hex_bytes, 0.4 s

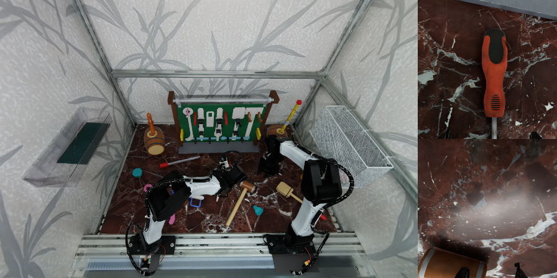R 292 822 431, -22 97 -12, 93 17 -34, 35. L 109 824 438, 16 70 69, 97 -25 4, 56. Camera 883, 1 77 64, 100 -1 0

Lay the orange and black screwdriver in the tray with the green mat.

8077FF7F88008008009A97E68198837E980783663C
